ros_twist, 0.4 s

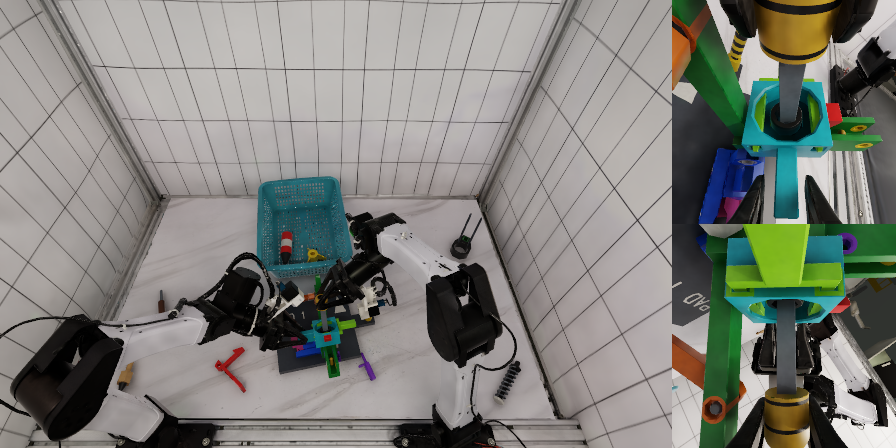R 248 -30 183, -42 77 -48, -86 -15 50, 27. L 196 19 109, -10 -87 -48, -84 -18 51, 27. Camera -123 -60 886, 65 0 -76, 0 -100 0

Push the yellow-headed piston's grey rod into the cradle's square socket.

right_twist: {linear: {x: -0.011, y: -0.004, z: -0.021}, angular: {x: 0.00, y: 0.00, z: 0.00}}
right_gripper: {position: 0.015}
left_twist: {linear: {x: 0.000, y: 0.000, z: 0.000}, angular: {x: 0.00, y: 0.00, z: 0.00}}
left_gripper: {position: 0.026}
